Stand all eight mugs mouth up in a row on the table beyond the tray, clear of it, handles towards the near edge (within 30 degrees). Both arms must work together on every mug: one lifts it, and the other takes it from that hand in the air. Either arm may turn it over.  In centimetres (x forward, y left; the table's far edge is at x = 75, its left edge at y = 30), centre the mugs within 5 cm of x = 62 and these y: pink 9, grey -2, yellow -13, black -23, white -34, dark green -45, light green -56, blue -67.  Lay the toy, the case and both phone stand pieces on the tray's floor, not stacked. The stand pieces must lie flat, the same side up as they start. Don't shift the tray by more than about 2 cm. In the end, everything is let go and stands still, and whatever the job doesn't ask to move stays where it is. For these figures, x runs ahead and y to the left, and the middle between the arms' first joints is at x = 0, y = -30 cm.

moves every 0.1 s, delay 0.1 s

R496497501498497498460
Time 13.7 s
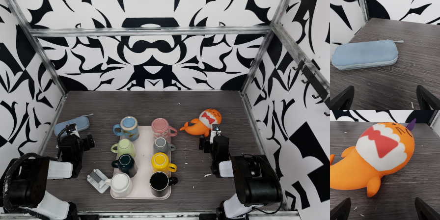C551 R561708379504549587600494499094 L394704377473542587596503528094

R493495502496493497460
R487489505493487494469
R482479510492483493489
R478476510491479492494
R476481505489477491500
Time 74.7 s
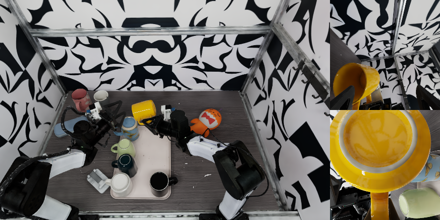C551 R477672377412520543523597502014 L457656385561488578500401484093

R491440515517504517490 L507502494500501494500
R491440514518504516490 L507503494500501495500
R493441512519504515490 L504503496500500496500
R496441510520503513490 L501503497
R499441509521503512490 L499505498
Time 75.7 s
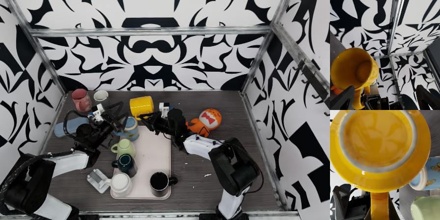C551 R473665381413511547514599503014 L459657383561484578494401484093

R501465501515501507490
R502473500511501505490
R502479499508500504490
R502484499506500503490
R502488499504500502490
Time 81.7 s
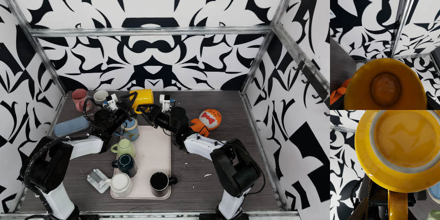C551 R474655381413497549507598519044 L472657398562487578496401487083

R530511479499497495500 L474492518501499505490
R533511476503496491500 L473492524500498511490
R525513475508492486500 L480494525499498518490
R517523473510489481500 L486497522499499523490
R512534473509486477500 L490503520498500526490
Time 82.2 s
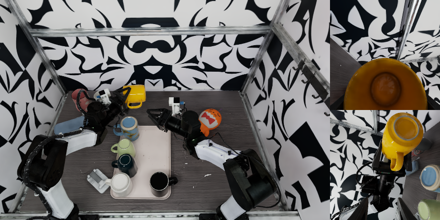C551 R485652373410497544512595529044 L462658408560498580510401490083

R511542473508486475500 L489507519497500527490
R511544472508486475500 L487509520497499528490
R512544470508485475500 L486513521497499529490
R513545469509485476500 L486518522496499529490
R514545468508485476500 L485521522495499529490
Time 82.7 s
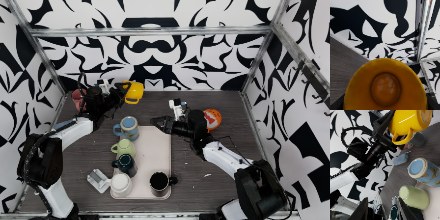C551 R489658364406512532528581551044 L458661417557520580542409493083

R515546467508484476500 L483521522495498529490
R515546465508484476500 L481519521496498530490
R516545465508483477500 L480516521496498530490
R516541464509483478500 L480515520496499530490
R517538464509482479500 L479515520496499530490
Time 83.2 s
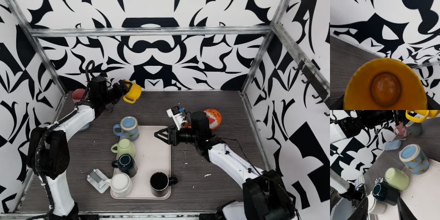C551 R494668355407531521536561571044 L453668426544543579570429499083

R518535463509482480500 L479516519496499530490
R518532463509481480500 L478518518496499530490
R519531463508481481500 L478518517495499530490
R519530463508480481500 L477518516495500530490
R521530463507481480500 L478517515495500530490
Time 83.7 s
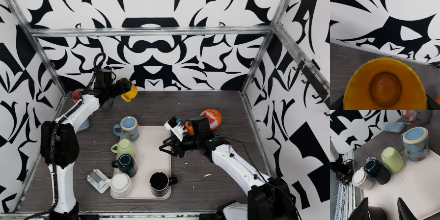C551 R499675345412546510529536588044 L448675435527559576590457501083

R522530463507481480500 L478518513496500530490
R523529463506481479500 L478519512496500530490
R524529462506480479500 L477525510496499529490
R524529461505480479500 L478528508496499528490
R525528461504479479500 L483532499496499521490
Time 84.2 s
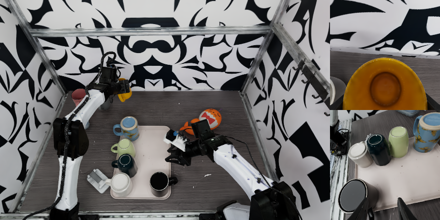C551 R505682338421562503514513598044 L440685442507568573599488501083

R525527460503479479500 L489531494498500514490
R520522466499484483500 L494519492499500509490
R520520467498485484500 L497513493502500505490
R520519467498486485500 L498500497505499503490
R520518467497486485500 L499497498507499502490
